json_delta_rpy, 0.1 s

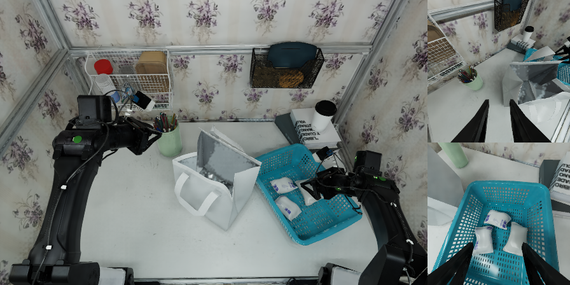R 302 -302 166, 57 43 -69, 52 -85 -10, 76. L 342 201 369, 63 -56 -55, -66 -75 1, 30. Camera -145 35 886, 65 -1 -76, -1 -100 0

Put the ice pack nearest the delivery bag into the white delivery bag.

{"right": {"position": {"x": -6.9, "y": 5.7, "z": -7.1}, "rotation": {"roll": -0.3, "pitch": 1.4, "yaw": 1.1}, "grip": 0.85}}
